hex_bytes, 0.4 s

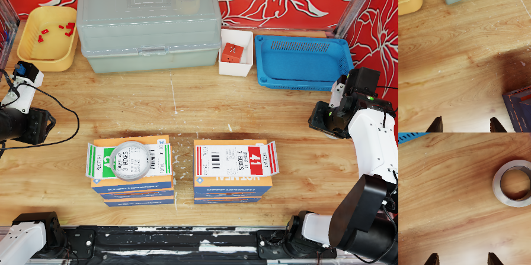R 356 732 424, 2 91 41, 95 12 -30, 39. L -310 610 344, 11 83 55, 97 1 -23, 40. Camera 852, 4 88 47, 100 -5 0

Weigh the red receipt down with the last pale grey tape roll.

92791796973F7C287B8ED8376DB84A8BE80F6F28FD
